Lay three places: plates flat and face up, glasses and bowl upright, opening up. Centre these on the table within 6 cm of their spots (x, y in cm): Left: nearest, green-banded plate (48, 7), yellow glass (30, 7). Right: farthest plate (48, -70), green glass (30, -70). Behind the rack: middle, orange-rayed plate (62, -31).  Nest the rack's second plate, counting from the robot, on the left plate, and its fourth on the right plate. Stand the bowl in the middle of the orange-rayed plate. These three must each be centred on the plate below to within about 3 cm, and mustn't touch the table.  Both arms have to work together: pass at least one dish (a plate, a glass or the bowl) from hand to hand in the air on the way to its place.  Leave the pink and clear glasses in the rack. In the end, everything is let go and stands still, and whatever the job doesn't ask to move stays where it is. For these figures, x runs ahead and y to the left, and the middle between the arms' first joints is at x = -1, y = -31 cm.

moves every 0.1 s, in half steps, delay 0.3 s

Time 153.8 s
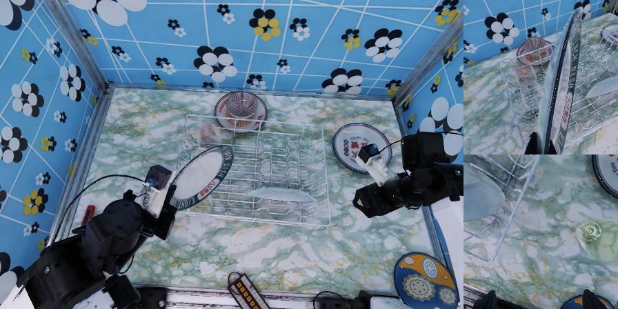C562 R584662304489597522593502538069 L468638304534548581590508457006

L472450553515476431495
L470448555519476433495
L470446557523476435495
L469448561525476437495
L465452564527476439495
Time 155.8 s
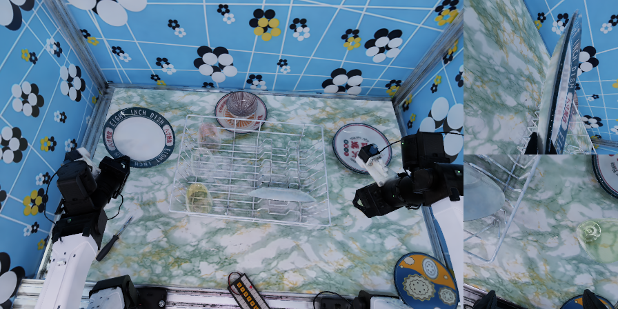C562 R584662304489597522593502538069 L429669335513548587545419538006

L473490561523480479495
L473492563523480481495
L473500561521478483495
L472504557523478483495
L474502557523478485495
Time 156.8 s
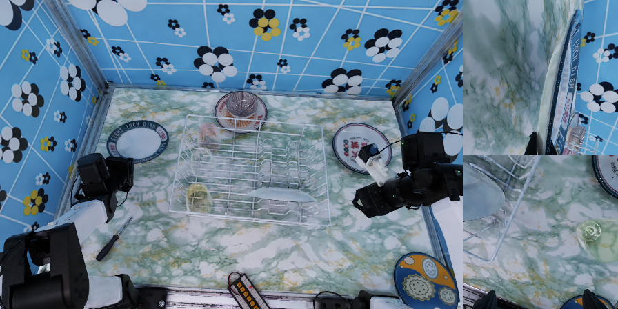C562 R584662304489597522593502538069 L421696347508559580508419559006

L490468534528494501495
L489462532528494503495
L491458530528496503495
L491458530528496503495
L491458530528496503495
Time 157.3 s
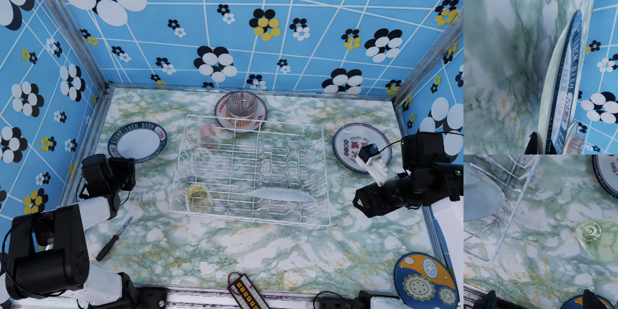C562 R584662304489597522593502538069 L420701349506559580502419559006

L493462528526498503495
L493460528526498505495
L493454528526498505495
L493448526528498507495
L493444526528498507495
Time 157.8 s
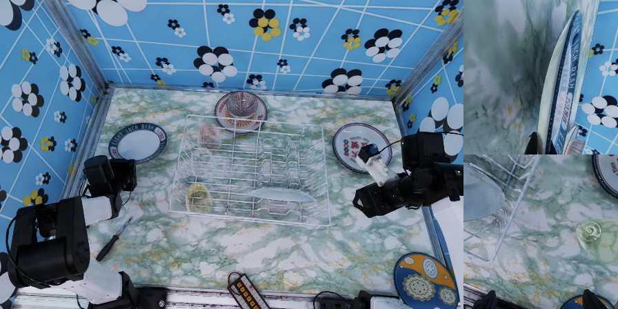C562 R584662304489597522593502538069 L420704350506559580499419559006

L493446526526500507495
L495446526526500507495
L495446526526500505495
L495446526526500505495
L495446526526500507495
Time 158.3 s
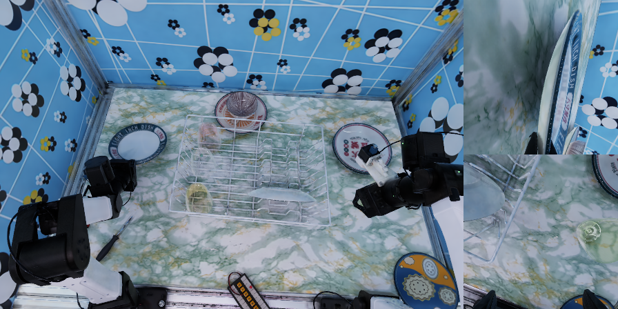C562 R584662304489597522593502538069 L419705350505559581499419559006

L495446526526500507495
L495446526526500507495
L493446526526500507495
L495446526526500507495
L495446526526500507495
L495446526526500507495
L495446526526500507495
L493446526526500507495
L493448524524500505495
L495454522522500505495
L497456520520500505495
L497458518520500505495
L495458518520500505495
L495458518520500505495
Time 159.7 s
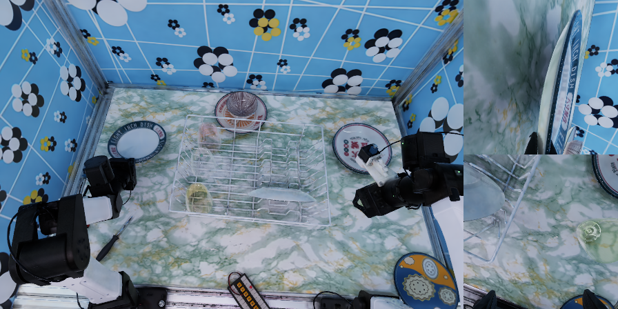C562 R584662304489597522593502538069 L419703351505557582499418557006

L497458518518500505495
L497460518518500503495
L495460518518500503495
L495466520520500505495
L495470522524500505495
L495484524526500507495
L493498524528500507495
L493506524526500507495
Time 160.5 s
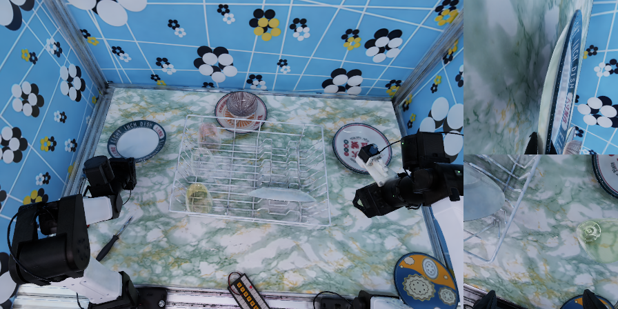C562 R584662304489597522593502538069 L419703352505556583500417556006

L491504526528500507495
L495504520522500507495
L498508510514500505495
L500506502508500504495
L500510496502500502495
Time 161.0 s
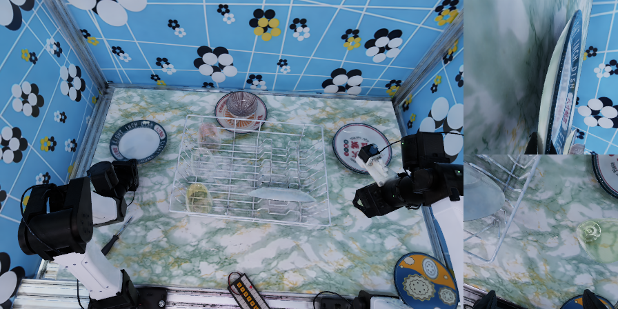C562 R584662304489597522593502538069 L419709354504550587501413550006

L500516490498500500495
L501520488494500500495
L503524486492500500495
L503528486490500498495
L501524484490500498519
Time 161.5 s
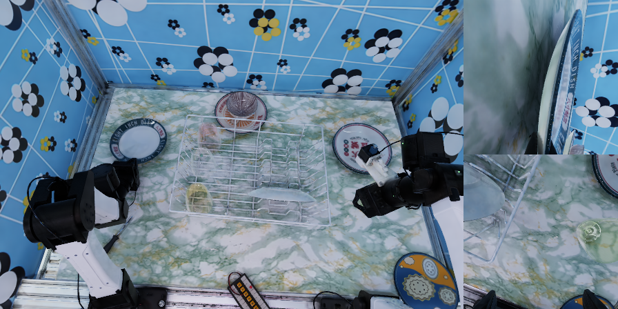C562 R584662304489597522593502538069 L418710355504547588502412547006

L501522484490500498519
L503518486490500498515
L503514486490500498500
L503512486490500498500
L503510486492500500500
L503510486492500500500
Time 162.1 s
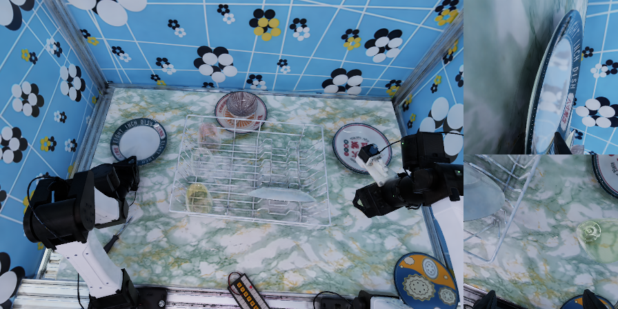C562 R584662304489597522593502538069 L418710355504547588502412547024

L501510486492500500500
L501510486492500500500
L501512486492500500500
L503510486492500500500
L501510486492500500500
L501510486492500500500
L501510486492500500500
L503510486492500500500
L501510486492500500500
L501510486492500500500
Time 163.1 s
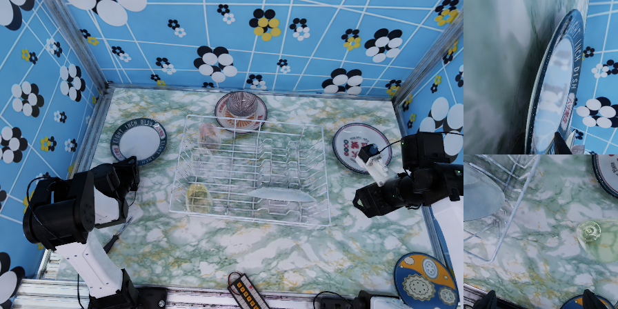C562 R584662304489597522593502538069 L418711355504547588501412547024

L501510486492500500500
L503512488492500500500
L501510488492500500500
L501512488494500500500
L499510488494500500500
L501512488494500500500
L501512488494500500500
L503512488494500500500
L501510488494500500500
L501512488494500500500
L501512488494500500500
L501512488494500500500
L501512488494500500500
L501512488494500500500
L501510482494500500500
L501508478494500500500
L500502464
L500498456
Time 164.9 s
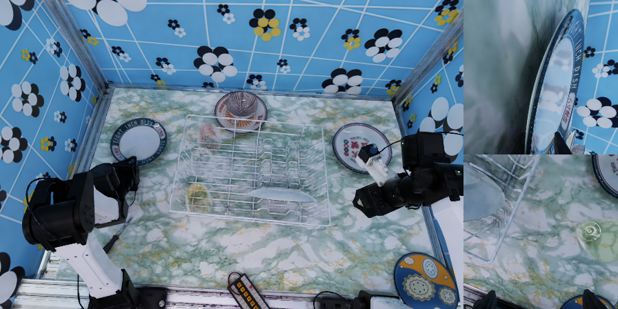C562 R584662304489597522593502538069 L418710355504548588501412548024

L497488442
L497478438
L503462436494504502500
L509452438492506504500
L523452441491512512500
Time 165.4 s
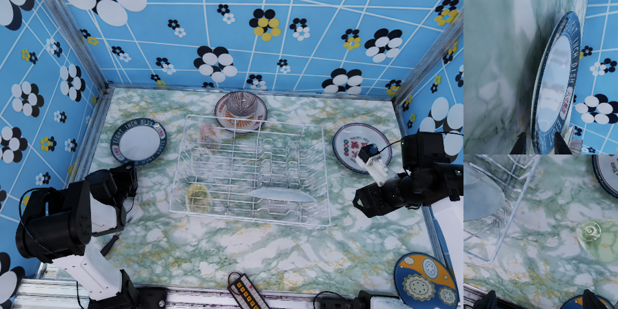C562 R584662304489597522593502538069 L418707348503547588501412547024

L533460442489516521500
L546486446485520529500
L556506449484522537500
L560520455484524543500
L554524460488522547500
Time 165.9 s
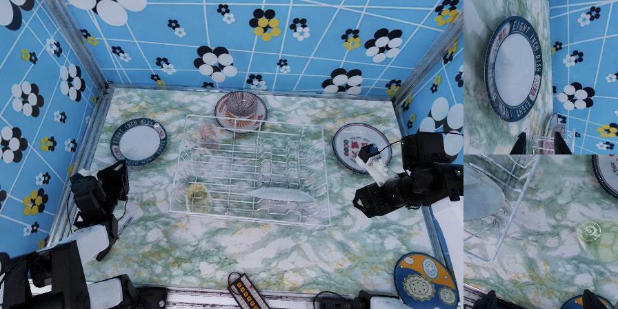C562 R584662304489597522593502538069 L420687340503538592511408538024

L546520464492520550506
L543518466494520552506
L543514468498520552500
L541512470500520554500
L543514472500520554500
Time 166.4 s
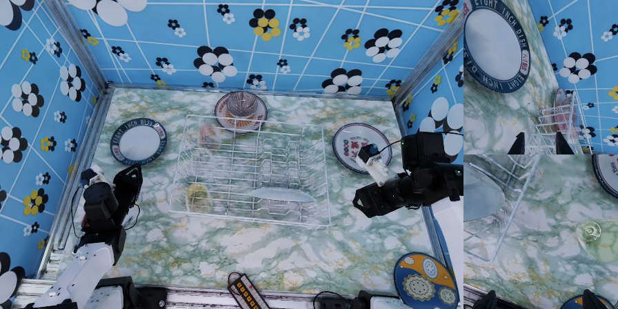C562 R584662304489597522593502538069 L432682334509537592537412532026

L543512472500520554500
L543512472500520556500
L541512472500520556500
L541514472500520556500
L541512474501520558500
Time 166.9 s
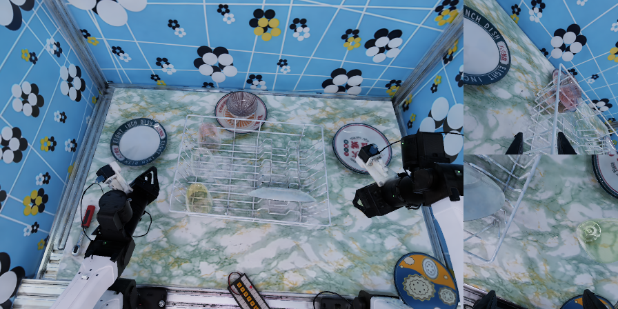C562 R584662304489597522593502538069 L444677330515532593565425515029

L543508474503520558500
L545500476505520558500
L545492480508520556500
L545484482510520556500
L547486482512520556500
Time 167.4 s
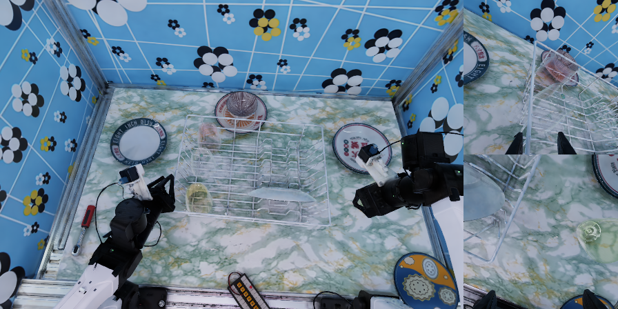C562 R584662304489597522593502538069 L458675324524532592586450495029

L547488482512520556500
L549490482512520556500
L549492482512520556500
L553496482514520555500
L555500480514520555500
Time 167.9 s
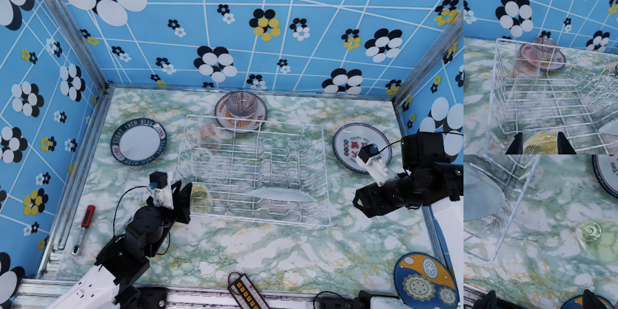C562 R584662304489597522593502538069 L470672319532532589594475475029

L555500480514520555500
L555496480516520555500
L553492480518520555500
L553494480518520555500
L551498480518520555500
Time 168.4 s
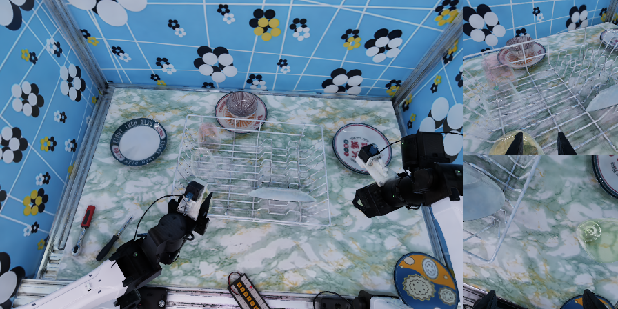C562 R584662304489597522593502538069 L486670312541534585589508454029

L549500480518520555500
L549502480519520557500
L549502480519520557500
L551502478519522557500
L549506478519522557500
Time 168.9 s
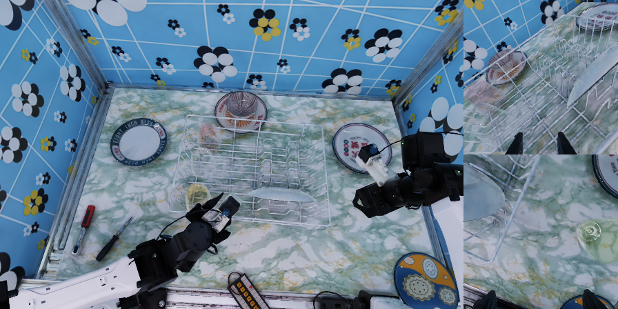C562 R584662304489597522593502538069 L499667306546536581572537442029

L547510482516522555500
L543514486516518551500
L532516491514514545500
L526518495512512538500
L520518501509508532500
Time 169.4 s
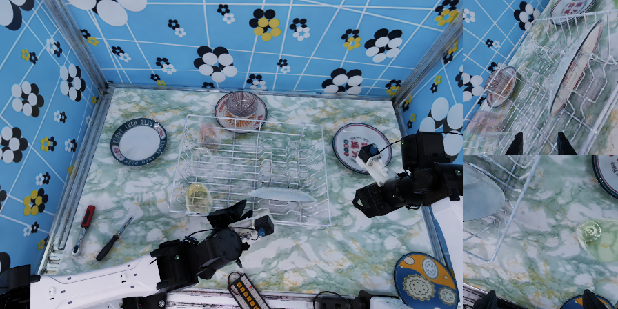C562 R584662304489597522593502538069 L512666301550541576548560436029

L518516503509506528500
L518514503507506524500
L514512501507504522500
L514514503505504520500
L514516505505502518500
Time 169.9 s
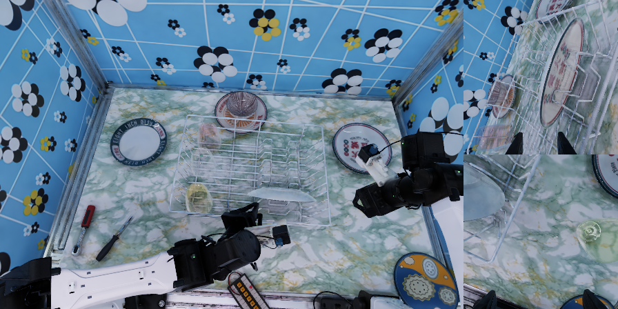C562 R584662304489597522593502538069 L518668300549545574531571437029

L514518505505502518500
L510514506503502514500
L506508504502500510500
L504504504502498506500
L504504504500498506500
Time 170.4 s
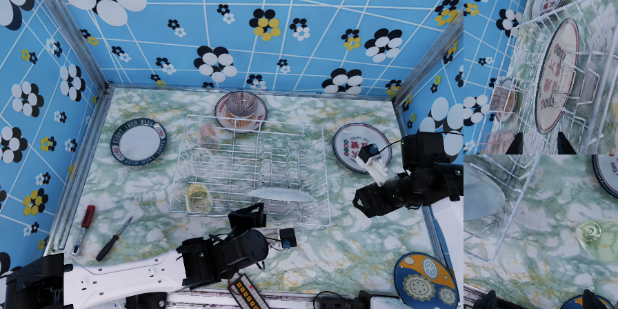C562 R584662304489597522593502538069 L521669300549546574524575438029

L504504504500498506500
L504504504500498506500
L502506502500498506500
L502508502500498506500
L502508502500498506500
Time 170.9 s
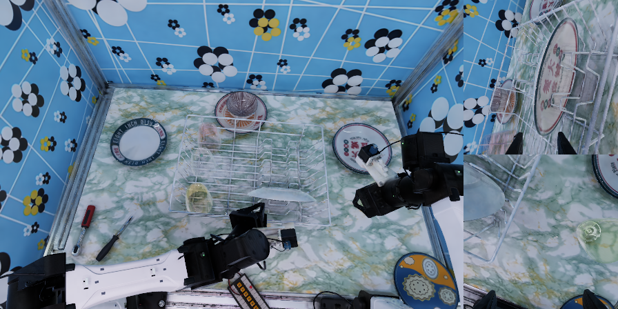C562 R584662304489597522593502538069 L521669300549546574523575438029

L502508502500498506500
L502508502500498506500
L502508502500498506500
L502506502500498506500
L500504502
L496502502
L496504500
L496504500
L496502502
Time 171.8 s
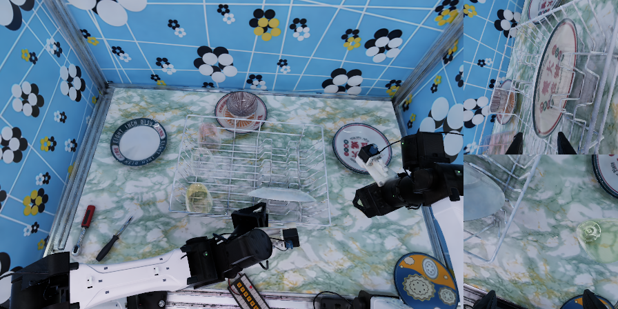C562 R584662304489597522593502538069 L522670300548547574522575438029

L496502502
L496504502
L496504502
L496502502
L496502502
L496502502
L496502502
L498504508
L501506514
L507510528
L514514537
L522514545
L528510541500504494500
L529504533502506492500
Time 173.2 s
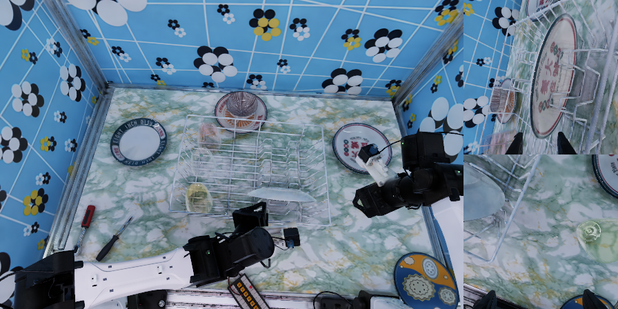C562 R584662304489597522593502538069 L522671302546548574520576438029

L527498523502506490500
L525496517502504490500
L523494517500504492500
L521496519500504492500
L519496519500502492500
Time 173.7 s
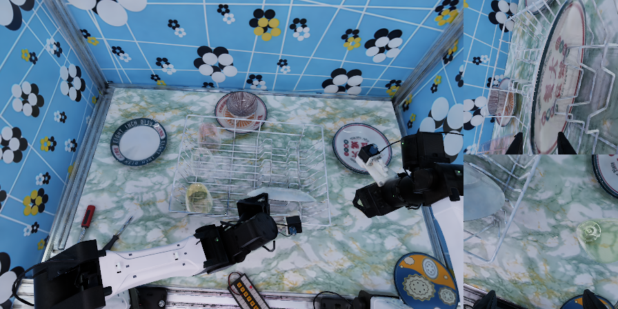C562 R584662304489597522593502538069 L524675309544550575518577438029

L517498515500504492500
L519498513500504492500
L517498515500504492500
L515496511500502492500
L512494507500502494500
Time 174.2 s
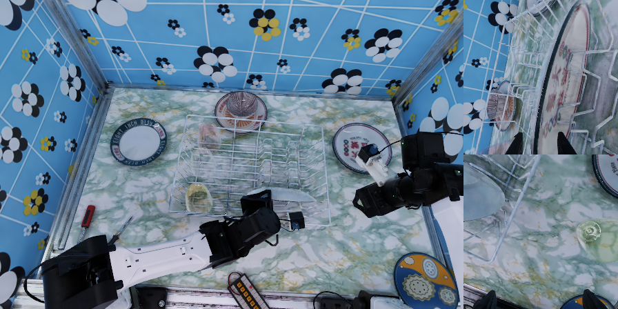C562 R584662304489597522593502538069 L527677312545549574519576438029

L510492504502502494500
L510492504502502494500
L508494504500502494500
L506494504500502494500
L508494504500502494500
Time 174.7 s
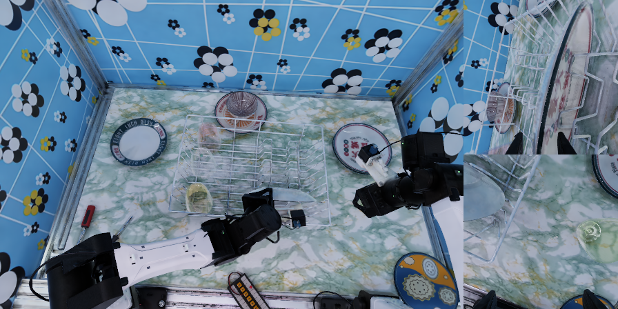C562 R584662304489597522593502538069 L528677313545549574519576438029

L508494504500502494500
L508494504500502494500
L508494504500502494500
L508494504500502494500
L506496504
L504496502
L502498500
L502500500
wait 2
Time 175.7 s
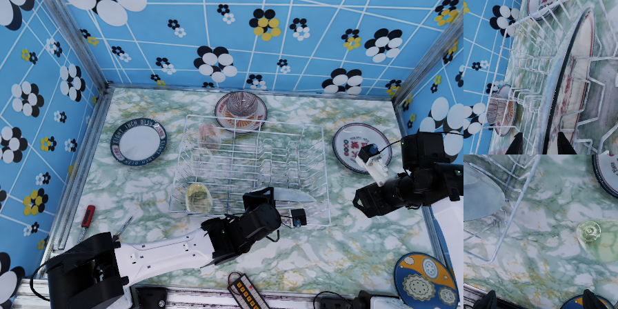C562 R584662304489597522593502538069 L528676313547548574520576438029

L500500500500500500470
L500500500500500500470
L500500500500500500489
L500500500500500500495
L500500500500500500495
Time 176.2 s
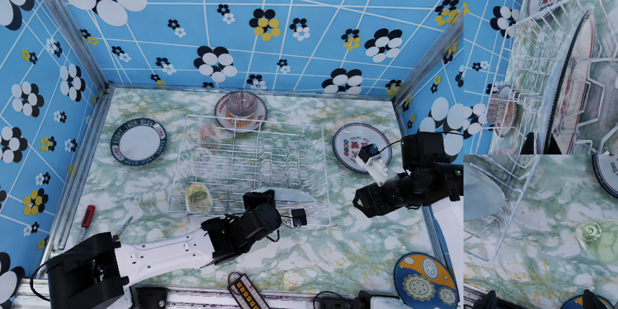C562 R584662304489597522593502538069 L529676313547548574520576438011

L500500500500500500495
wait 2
L500496500
L500494500
L500480500
L500468502
L500444502
L500420502
L500394502504500494495
L498370502506498490495
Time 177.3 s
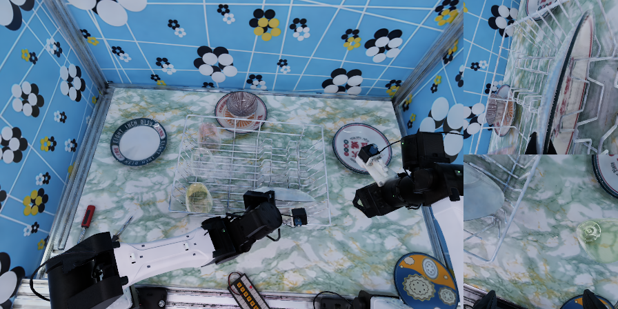C562 R584662304489597522593502538069 L529676313547550573519575437005

L498378502507498486495
L498366504509498484495
L496360504509498482495
L496366504509496482495
L488354509507492476495
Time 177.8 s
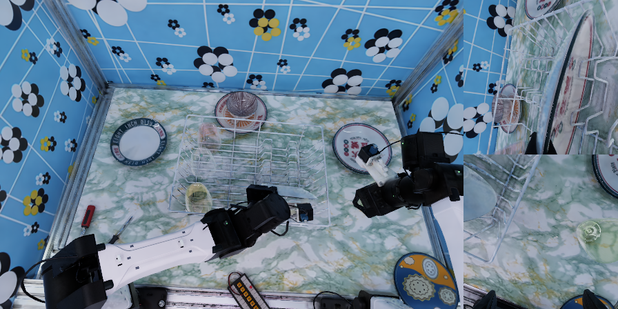C562 R584662304489597522593502538069 L529667313544554571514575435005

L479348515505488472495
L477362515503486472495
L461368524498478464495
L449376526494472458495
L433388533490466452495
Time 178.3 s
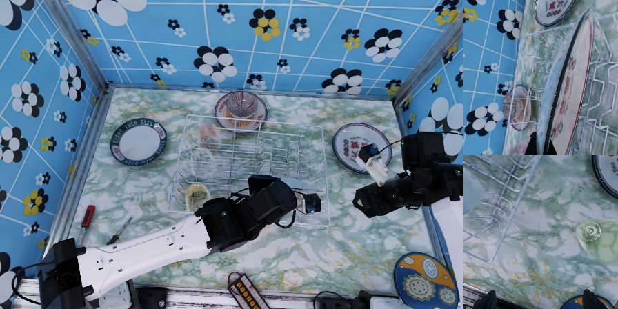C562 R584662304489597522593502538069 L529656314544555571513574434005

L426394537488460446495
L423402535487458440495
L427406531487458439495
L431412529489458438495
L431416527491460436495
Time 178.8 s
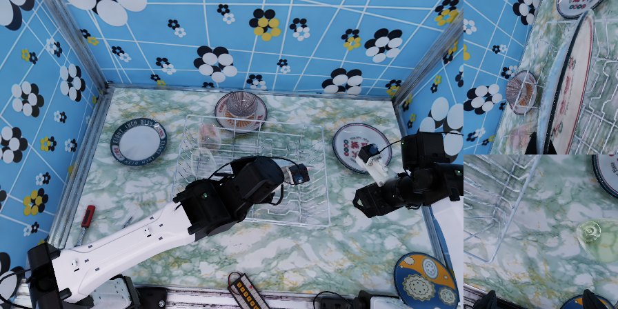C562 R584662304489597522593502538069 L519645321538557573535564432005

L431420527491460436495
L429424527493458436495
L427436525493458438495
L427446523493460440495
L427454523493460442495
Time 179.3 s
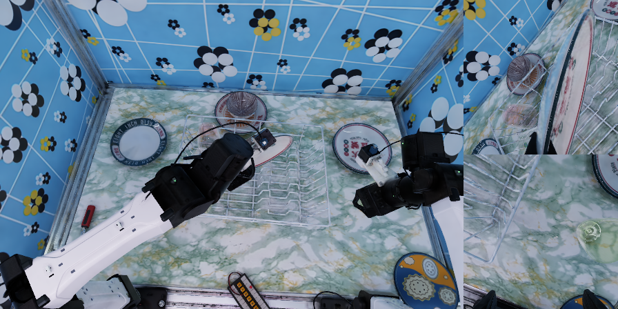C562 R584662304489597522593502538069 L504641329532558575565544438005

L427456523493460442495
R488502501 L429456523495460442495
R478502503500496500500 L427458523497460442495
R454502508500494500500 L427458521499462442495
R435504513500492500500 L429460521501462442495
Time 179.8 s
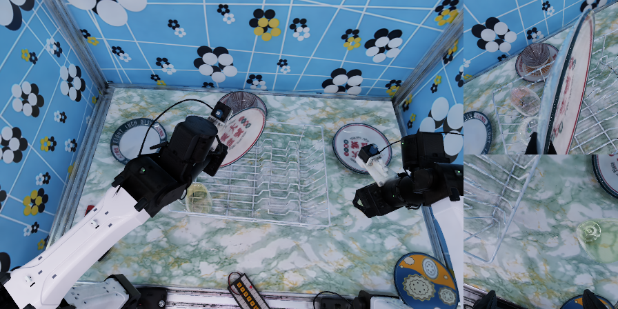C562 R584662304489597522593502538069 L489639336525559577588519456005

R421504518500494500500 L435460519506464444495
R419504522500496500500 L443458519508466446495
R435498523502500500500 L461454516514474451495
R433494527506500500511 L463448518516474453495
R429492527508500500511 L461448520518474453495
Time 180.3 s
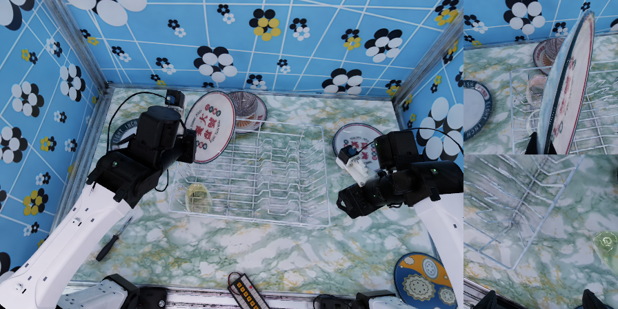C562 R574663304487597519589503545069 L473642340518562576598496480005

R433494525506500500506 L465444522520476455495
R429494527506500500500 L459446524522474455495
R425494527506500500500 L459448524524474455495
R431494525506498502500 L463446522524478459496
R427496525506498502500 L461446522524476459495
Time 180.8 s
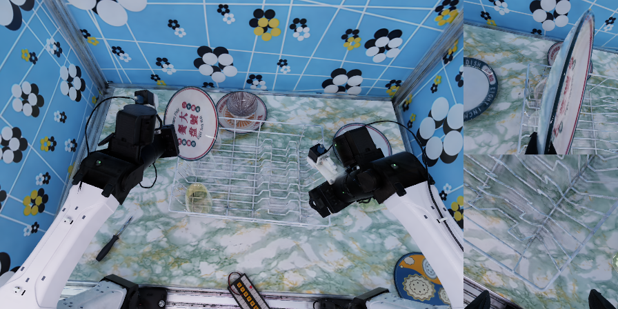C562 R557664306486598517586504551080 L460647343514565575597476502005

R425496525508498502500 L459446524526474457495
R429496523508498502500 L465446522528478461495
R423496521508498502500 L463450524526476461495
R421496524508498502500 L461452524528476459495
R427496523508498502500 L467450525528478463495
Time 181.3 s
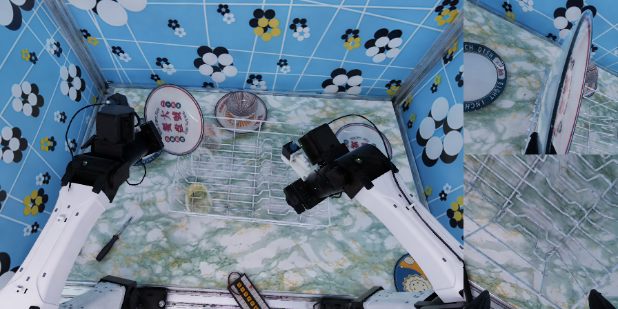C562 R542665308485597516583504556080 L449650345511565575589460522005

R423498521508498502500 L465458526528478463495
R421498522506498502500 L465462528528476461495
R427496521508498502500 L471462527528480465495
R423500519508496502500 L469470529526478465495
R421502518506496502500 L469478533526478465495
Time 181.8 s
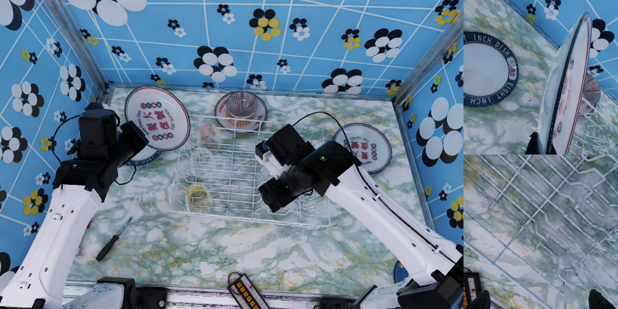C562 R527666310484597516580503560080 L439655347508564576575446538005

R427500517508496502500 L474480535527480467495
R423502515506496502500 L474494535523478467495
R421504514506496502500 L474500535522478465495
R427500515506496502500 L480494535525480469495
R426506511506496502500 L478502535525478467495
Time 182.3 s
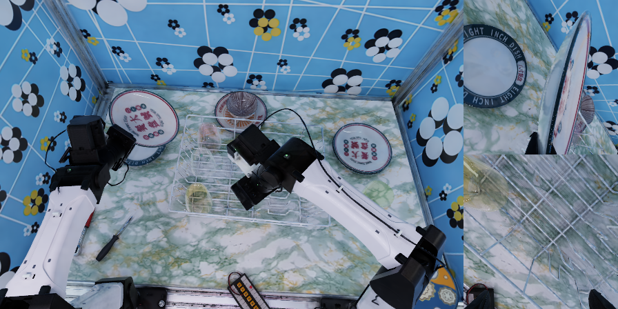C562 R512667312482597517577503564080 L430662348506564577556434550005

R424506509506496500500 L478506535525478467495
R432506509506496500500 L482500535525480469495
R430508505506494500500 L481508533525480471495
R434510503506496500500 L483512533525480471495
R432508505506496502500 L483514531525480473495
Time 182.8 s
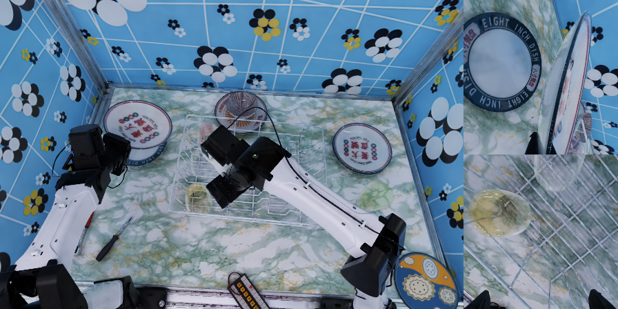C562 R496668314478596518573503568080 L424674350504566575534428561005

R454508504 L489492530525486481495
R466508501504498500500 L493482528527490485495
R472506503 L495474530529492487495
R466504505506498500500 L493478530530494489495
R466506501 L493484526526494489495
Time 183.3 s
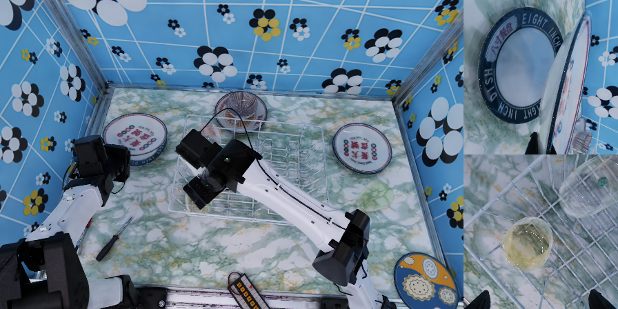C562 R483670314476595519570503572080 L421688350503568573513427567005

R474510499 L497482524524496491495
R480506501 L499472524526498493495
R484506501504500498500 L501466526526498495495
R488506501 L501466524526500497495
R486506501 L499470524524500497495
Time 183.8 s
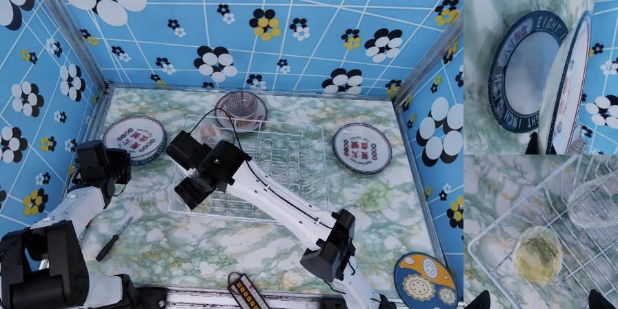C562 R478671315474595520568503573080 L419693350503567574505426567005

R482506501504500500500 L499474522524500497495
R484506503 L501472522522500497495
R490506500 L501466520524500499495
R492504502 L503458522524502499495
R492504502 L503454524524502501495
